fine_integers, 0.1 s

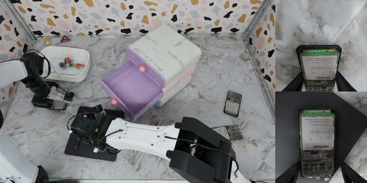R 195 113 20, 29 8 -95, 42 -91 5, 73. L 339 378 13, 0 0 -100, -99 10 0, 57. Camera 7 -5 697, 50 3 -87, 3 -100 -2
19472,11314,1977,-30115,-6721,-4772,7299,33885,37771,1331,-21043,23294,33,5675

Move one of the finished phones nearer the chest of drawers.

20863,12535,3034,-29619,-6216,-5262,7222,33393,37576,3672,-21154,23419,115,1570
